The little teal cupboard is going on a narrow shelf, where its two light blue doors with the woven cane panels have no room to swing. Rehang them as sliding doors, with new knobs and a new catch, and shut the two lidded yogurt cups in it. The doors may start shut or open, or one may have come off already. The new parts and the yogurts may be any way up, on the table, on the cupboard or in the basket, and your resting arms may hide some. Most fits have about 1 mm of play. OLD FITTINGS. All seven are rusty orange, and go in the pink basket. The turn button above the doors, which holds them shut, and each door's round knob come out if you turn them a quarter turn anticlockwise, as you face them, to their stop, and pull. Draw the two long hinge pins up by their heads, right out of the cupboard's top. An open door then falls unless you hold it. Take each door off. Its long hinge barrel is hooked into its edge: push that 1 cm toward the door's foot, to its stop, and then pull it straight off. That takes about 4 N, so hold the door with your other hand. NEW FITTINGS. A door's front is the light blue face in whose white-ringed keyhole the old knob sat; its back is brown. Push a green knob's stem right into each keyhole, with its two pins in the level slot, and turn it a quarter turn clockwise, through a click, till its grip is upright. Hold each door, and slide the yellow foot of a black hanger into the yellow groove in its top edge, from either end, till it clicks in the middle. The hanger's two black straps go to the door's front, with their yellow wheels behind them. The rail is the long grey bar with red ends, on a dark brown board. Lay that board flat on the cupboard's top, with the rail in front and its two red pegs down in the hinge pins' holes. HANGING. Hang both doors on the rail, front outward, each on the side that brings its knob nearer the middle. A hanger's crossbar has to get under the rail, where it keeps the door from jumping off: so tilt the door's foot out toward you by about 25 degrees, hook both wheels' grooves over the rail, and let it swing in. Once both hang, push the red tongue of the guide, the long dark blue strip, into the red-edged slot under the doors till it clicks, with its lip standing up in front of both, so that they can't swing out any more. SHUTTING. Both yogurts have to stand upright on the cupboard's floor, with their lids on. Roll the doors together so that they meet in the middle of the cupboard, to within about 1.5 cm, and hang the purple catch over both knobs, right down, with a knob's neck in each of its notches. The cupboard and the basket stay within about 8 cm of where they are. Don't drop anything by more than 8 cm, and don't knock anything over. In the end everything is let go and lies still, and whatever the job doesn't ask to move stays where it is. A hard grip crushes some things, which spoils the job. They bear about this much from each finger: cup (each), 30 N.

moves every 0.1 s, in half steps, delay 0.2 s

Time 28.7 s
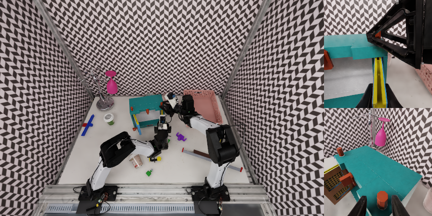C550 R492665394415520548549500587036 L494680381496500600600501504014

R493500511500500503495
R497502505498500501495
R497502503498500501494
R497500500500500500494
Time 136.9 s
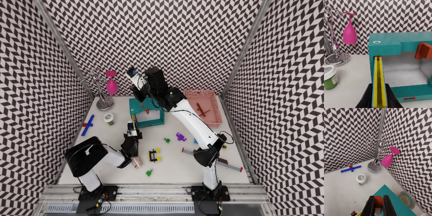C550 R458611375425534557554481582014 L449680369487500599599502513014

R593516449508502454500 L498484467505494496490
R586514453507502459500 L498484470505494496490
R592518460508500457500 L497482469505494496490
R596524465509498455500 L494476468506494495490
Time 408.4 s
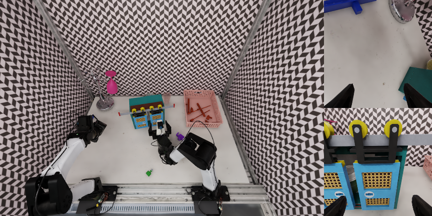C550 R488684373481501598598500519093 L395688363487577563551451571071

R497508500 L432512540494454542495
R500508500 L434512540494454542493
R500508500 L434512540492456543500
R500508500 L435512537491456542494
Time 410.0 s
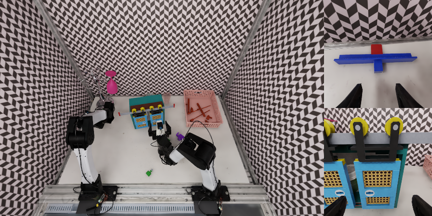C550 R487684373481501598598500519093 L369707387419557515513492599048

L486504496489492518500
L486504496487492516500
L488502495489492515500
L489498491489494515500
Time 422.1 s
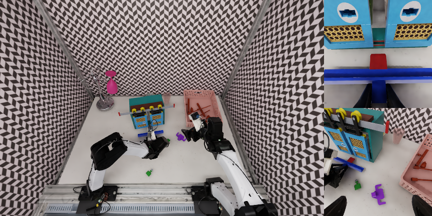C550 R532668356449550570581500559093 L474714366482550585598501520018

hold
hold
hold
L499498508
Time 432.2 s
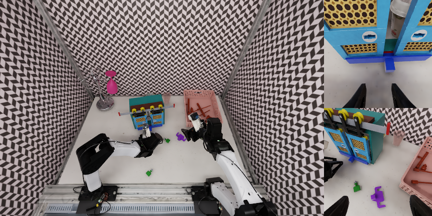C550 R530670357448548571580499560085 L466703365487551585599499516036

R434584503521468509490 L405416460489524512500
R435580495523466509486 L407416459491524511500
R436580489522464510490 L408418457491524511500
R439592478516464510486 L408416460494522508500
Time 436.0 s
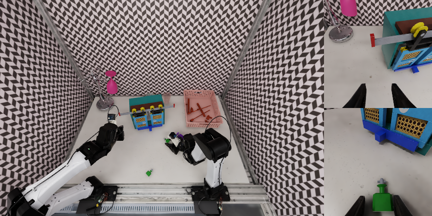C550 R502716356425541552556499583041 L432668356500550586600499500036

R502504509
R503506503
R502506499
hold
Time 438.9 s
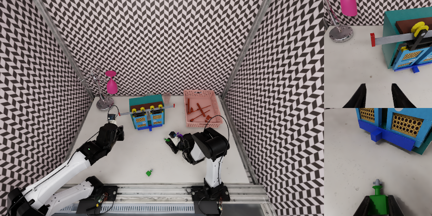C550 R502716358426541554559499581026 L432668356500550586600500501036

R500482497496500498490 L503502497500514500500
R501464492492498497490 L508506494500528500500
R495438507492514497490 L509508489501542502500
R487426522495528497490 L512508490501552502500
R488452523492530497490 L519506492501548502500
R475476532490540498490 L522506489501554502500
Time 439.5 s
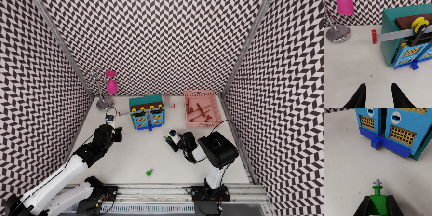C550 R501709358427541555560499580026 L430670354507550586600499493036

R466490537490552498490 L524510488501560502500
R440488538493558498490 L515510484503562503500
R433484544493564498490 L517508480504566502500
R467490541496554498490 L528502481504558502500
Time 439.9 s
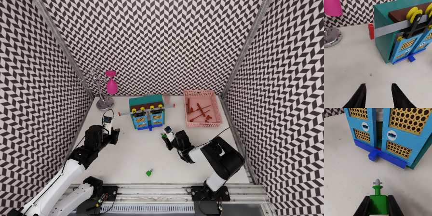C550 R494703359437543564571499570026 L427672353521551583597499476036

R477492541495558497490 L527502479504558499500
R473498536493560495490 L523508478503560500500
R449492539493562495490 L509514477500560500500
R434486530496560495490 L508516475500562500500
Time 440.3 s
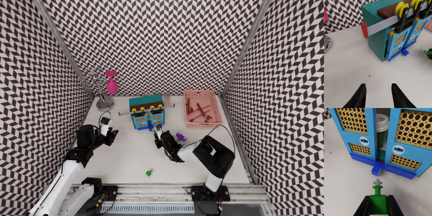C550 R483701364453544576585499553026 L425672352537549579590501457036

R473492523496548495490 L520504477502552496500
R481494524497544497490 L514484485505540496500
R483496523497538497490 L505468493506528495500
R464488526500534500490 L490466503505518493500
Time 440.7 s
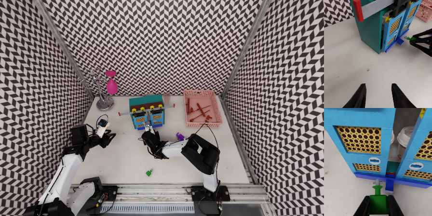C550 R470698367469545584594500534026 L422679351549554569581499442036

R466486516500524500490 L494474502502516493500
R488492505500518497490 L498472504502510493500
R507500505499514496490 L500466506503504495500
R511502504499510496490 L495460510505500493500
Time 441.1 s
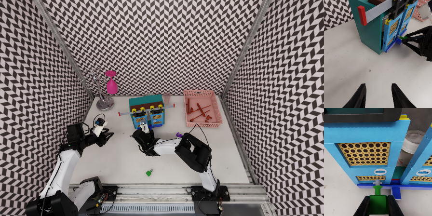C550 R464696370480545587597501522026 L419676351552553567579500439036

R507500505500508497490 L493462511503498495500
R502498506502506499490 L492466509502496493500
R500496506 L494470508500496494500
R500496506 L492474509500494494500
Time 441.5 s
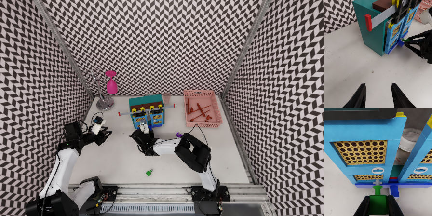C550 R465697370483546587598499519026 L417673353551552569580501440036

R500496503 L491472511500494494500
L491472511502496496500
L494474508
L497480505
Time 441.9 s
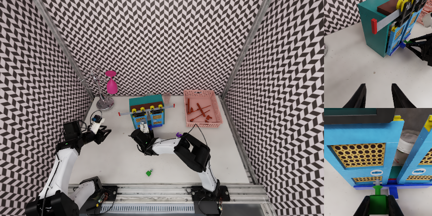C550 R465696371485545588598499517026 L416671354549551571582501443036

L500484503
L500484503
L501484504
L503486503
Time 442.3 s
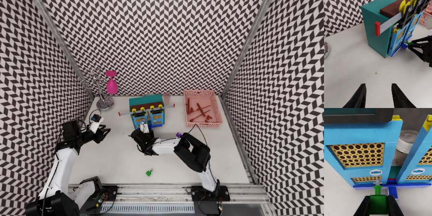C550 R465696371485545588599499517026 L415670354548551572583501444036

L506494500
L506498498
L506500498
L504498499
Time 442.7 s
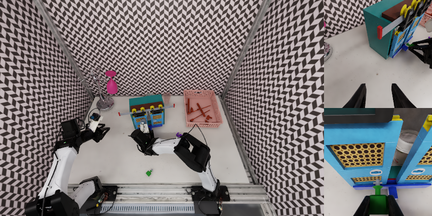C550 R465696371485545588599499517026 L415669355548550572583501444036

hold
hold
hold
hold
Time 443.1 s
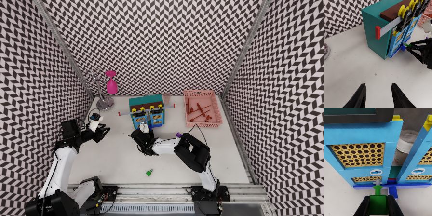C550 R465696371485545588599499517026 L415669355549550571582500443036

hold
R497500505
R495500512
R496500511
R498502513
R500502513
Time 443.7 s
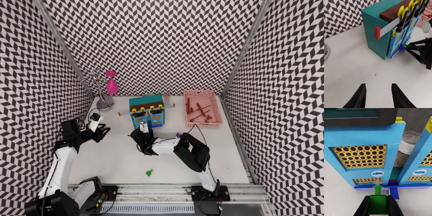C550 R464696371485545588599499517026 L415668355549550571582500443036

R499502514
R500502513
R502504512
R503504510
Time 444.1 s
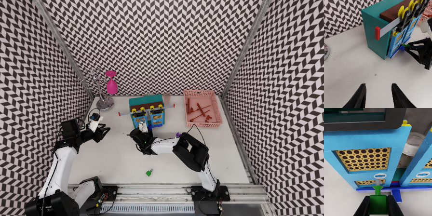C550 R463696372485544588599500517026 L415668355549550571582500443036

R503504510
R506504510
R506504510
R508504509
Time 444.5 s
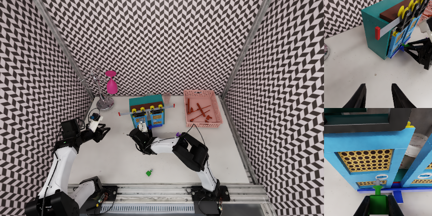C550 R463696372484544588598500517026 L415668355549550571582500443036

R506504508
R503504503
hold
hold
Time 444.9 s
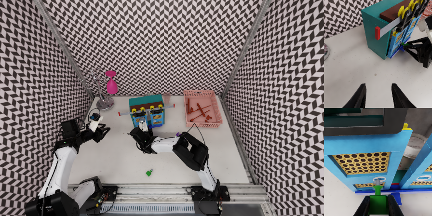C550 R463696374485545588598500517026 L415668355549550571582500443036

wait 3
R500502503
R499502508
R499502511
R499498514
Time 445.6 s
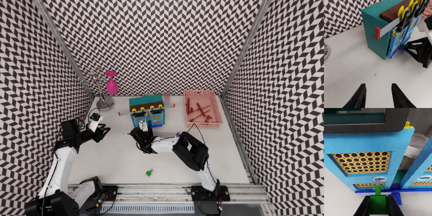C550 R463696374484545588598499518026 L415668355549550571582500443036

R500498516
R499498517
R497498515
R497500515498498501490
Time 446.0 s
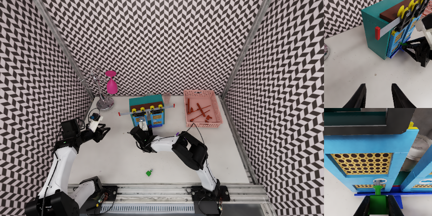C550 R463696375484545588598499518026 L415668355549550571582500443036

R499500517
R497500515
R499500517
R499498517
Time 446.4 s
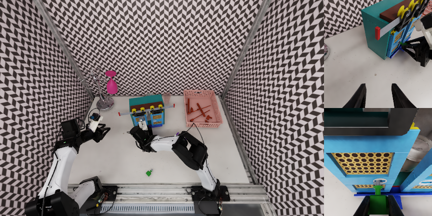C550 R463696375485546588598498518026 L415668355549550571582500443036

R500498516
R500498516
R500498516
R500498516
R500498516
R500498516
R500498516
R500498516
R500498516
R501498510
R501498504
R501498504
R503498497
R505498493
R508498488
R510500484
R508500482
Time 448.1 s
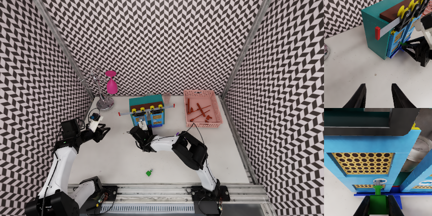C550 R463696375485546588598497518026 L415668355549550571582500443036

R508500482
R510500484
R510500484
R510500484
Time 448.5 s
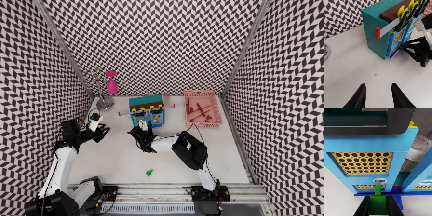C550 R463696375484545588598499518026 L415668355549550571582500443036

R510500484
R507498486
R503496492
R500490497
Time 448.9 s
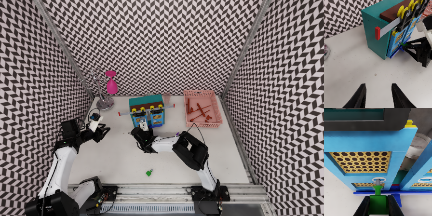C550 R464697374484546587598499519026 L415668355549550571582500443036

R500484500
R498484501
R498490501
R498496501
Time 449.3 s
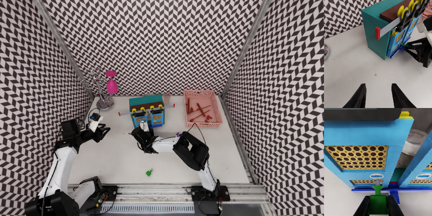C550 R465697374484546587598499519026 L415668355549550571582500443036

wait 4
R498498504
R498498507
R497498508
R497498508
R497498508
R495498507
R495498507
R495498507
R497500505
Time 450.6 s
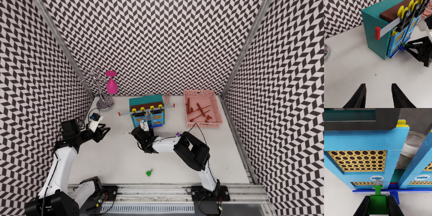C550 R464696374484546587598500519026 L415668355549550571582500443036

R497504503
R498508501
R500508500
R500510500
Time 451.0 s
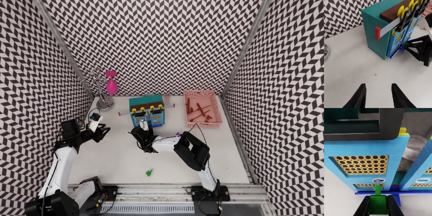C550 R464695374483545588598501519026 L415668355549550571582500443036

R500508500
R500506500
R500502500
hold
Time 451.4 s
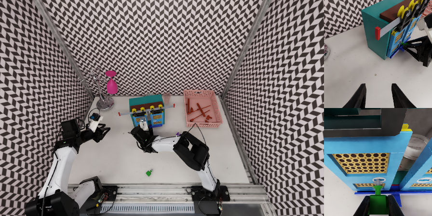C550 R464696374483546587598500519026 L415668355549550571582500443036

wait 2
R503500500
R506500500
R504500499
hold
R504500502
R504500505
R502500506
R502500506
R502500506
R502500506
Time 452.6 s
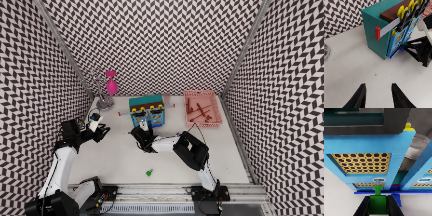C550 R464696374483546587598499519026 L415668355549550571582500443036

R502500506
R501500504
hold
hold
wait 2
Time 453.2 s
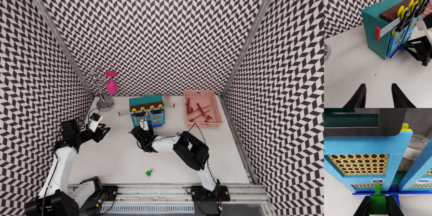C550 R464696375484546587598499519026 L415668355549550571582500443036

R497500505
R498500510
R498500513
R498500513
R498498513
R495498512
R496498511
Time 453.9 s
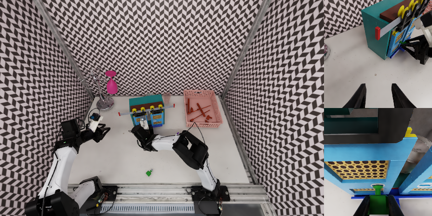C550 R464696377484546587598500518026 L415668355549550571582500443036

R496500511
R496500511
R496500511
R496500511
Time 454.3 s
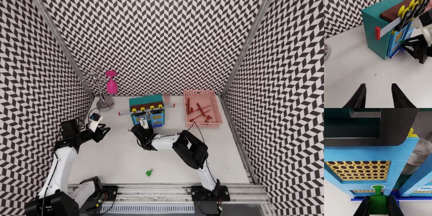C550 R464696378484546587598499519026 L415668355549550571582500443036

R495500510
R496500511
R496500511
R496500511
R495500510
R495500510
R496500511
R496500511
R496500511
R496500511
R493496511498500520490
R489494512497500537490
R486490512494498561490
R488486513489498580490
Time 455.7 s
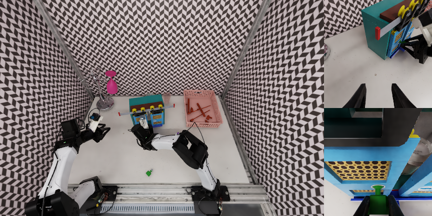C550 R464696378484546587598499518026 L415668355549550571582500443036

R488484513487494595490
R489482512484494601490
R489482512485494605490
R492482512483494606490
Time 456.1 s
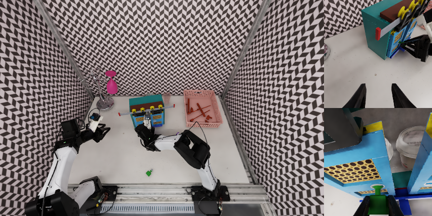C550 R463697378472544585594528517026 L415668355549550571582500443036

R492480512483494606490
R495480512483494606490
R496480511485496605490
R499478511485496605490
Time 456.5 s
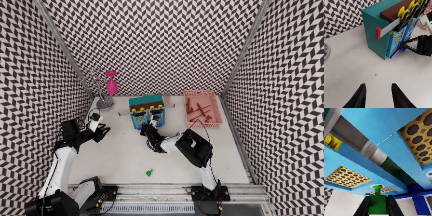C550 R463697378453534582572568513026 L415668355549550571582500443036

R505478512483498604490
R510476512485498602490
R509488511484500592490
R511500509482500584490
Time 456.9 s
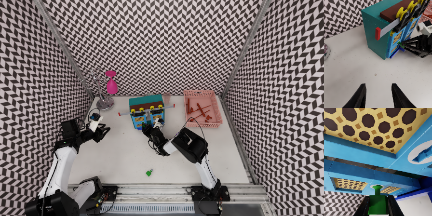C550 R462697377440516578532595506026 L415668355549550571582500443036

R511500509486500557490
R509500511489500533490
R509502511492502515490
R509502511494502508490
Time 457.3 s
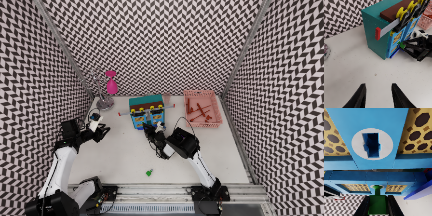C550 R462697377437497577496600500026 L415668355549550571582500443036

R509502511495504504490
R509502511
R509502511
R509502511
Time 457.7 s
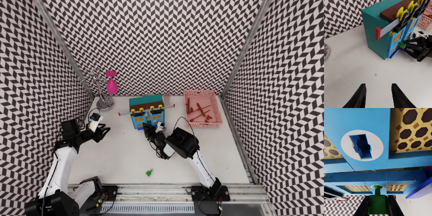C550 R462697377436496577491600497026 L415668355549550571582500443036

R508504509
R508504509
R509502511
R508502509
R508504509
R513502510500504494490
R518502508501504492490
R524502506501504489490
R528502505503504485490
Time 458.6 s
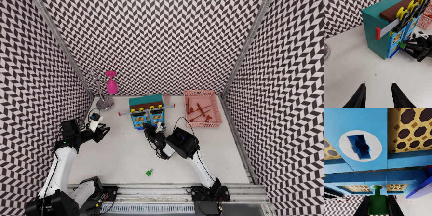C550 R462697377436496577490599497026 L415668355549550571582500443036

R531502502501506483490
R535502501501508483490
R533502501500508484490
R527502501500508487490
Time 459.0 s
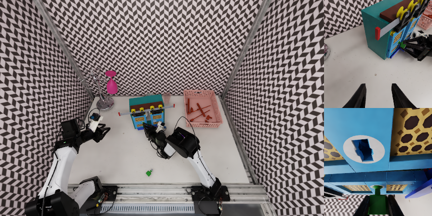C550 R463696378435497576493600498026 L415668355549550571582500443036

R520502499499506490490
R520502499499506490490
R520502499499506490490
R520502499499506490490
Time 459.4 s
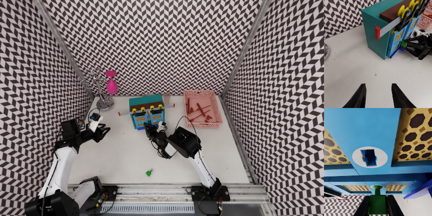C550 R464696378435498576495600498026 L415668355549550571582500443036

R514502498499506493490
R505502496
R499502496
R499502496
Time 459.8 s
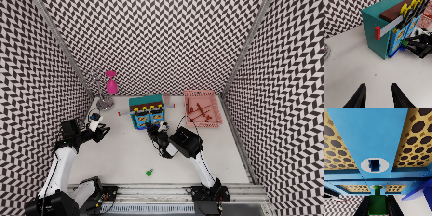C550 R467696378437500578498600498026 L415668355549550571582500443036

R496502495
R496502495
R496502495
R496502495
